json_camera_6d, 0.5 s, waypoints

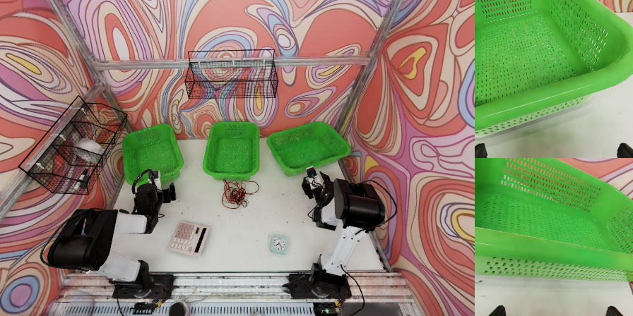R 343 86 933, 1 -58 82, 88 -38 -28, 70. L -338 125 918, -11 -41 91, 99 -5 10, 91. Camera 853, -3 -65 -76
{"right": {"position": [0.343, 0.086, 0.933], "rotation": [-0.474, -0.722, -0.504, 0.880, -0.379, -0.285], "gripper": 0.070}, "left": {"position": [-0.338, 0.125, 0.918], "rotation": [-0.003, -0.911, -0.413, 0.994, -0.048, 0.098], "gripper": 0.091}}

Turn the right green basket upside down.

{"right": {"position": [0.384, 0.068, 0.925], "rotation": [-0.911, -0.147, -0.385, 0.369, -0.704, -0.606], "gripper": 0.052}, "left": {"position": [-0.338, 0.125, 0.918], "rotation": [-0.003, -0.911, -0.413, 0.994, -0.048, 0.098], "gripper": 0.091}}
